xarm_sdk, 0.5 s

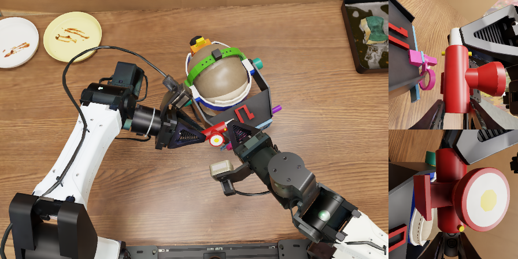R 263 -39 244, 83 49 -27, 12 31 94, 13. L 254 35 229, -18 -93 -33, -75 -9 65, 22. Camera 36 34 888, 33 1 -94, -3 -100 -3
right.set_servo_cartesian([263.5, -38.6, 243.7, 106.1, 11.4, 124.0])
right.set_gripper_position(120)
left.set_servo_cartesian([254.0, 35.0, 229.3, 116.6, -43.1, -29.8])
left.set_gripper_position(196)

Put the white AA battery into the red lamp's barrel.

right.set_servo_cartesian([264.3, -37.0, 242.6, 106.2, 11.3, 123.2])
right.set_gripper_position(0)
left.set_servo_cartesian([253.5, 34.2, 228.8, 117.0, -43.3, -30.3])
left.set_gripper_position(0)
